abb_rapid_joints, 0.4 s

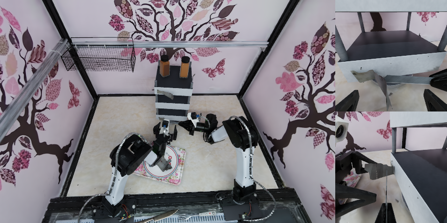R joints 13 124 50 67 -58 -5, 407 -63 92, 31 95 -8, 95 -31 -2, 2. L joints -45 119 43 68 -26 -5, 402 21 90, 94 -31 -12, -31 -95 -1, 93. Camera -112 80 870, 62 -7 -78, -9 -100 2
T_ROB_R: MoveAbsJ [13.1,124.4,49.7,67.1,-58.4,-4.8], vmax, fine, tool0;
T_ROB_R: g_MoveTo 1.7;
T_ROB_L: MoveAbsJ [-45.3,119.3,42.6,67.8,-26.0,-4.8], vmax, fine, tool0;
T_ROB_L: g_MoveTo 93.0;

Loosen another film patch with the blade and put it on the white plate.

T_ROB_R: g_MoveTo 0.0;
T_ROB_L: MoveAbsJ [-44.7,118.7,42.3,68.2,-25.3,-4.8], vmax, fine, tool0;
T_ROB_L: g_MoveTo 52.6;
